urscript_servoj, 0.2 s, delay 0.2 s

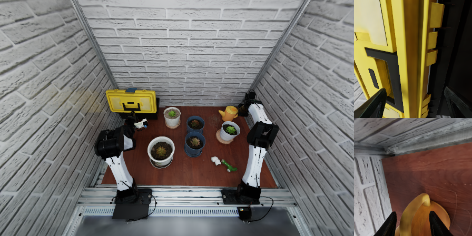R joints -15 143 134 -50 6 83, 583 -481 103, 46 -24 -85, -86 11 -50, 47. L joints 15 120 43 83 15 88, 497 385 155, 99 -1 10, 10 -2 -99, 74. Camera -52 65 802, 63 -1 -78, 0 -100 1
servoj([-0.2674, 2.4920, 2.3443, -0.8792, 0.1056, 1.4511]) # right
rq_move(129) # right
servoj([0.2570, 2.0994, 0.7535, 1.4562, 0.2635, 1.5332]) # left
rq_move(56) # left

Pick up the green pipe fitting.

servoj([-0.2540, 2.1660, 2.0059, -0.8534, 0.0691, 1.1995]) # right
rq_move(127) # right
servoj([0.2270, 1.7958, 0.5611, 1.3365, 0.6307, 1.1070]) # left
rq_move(41) # left
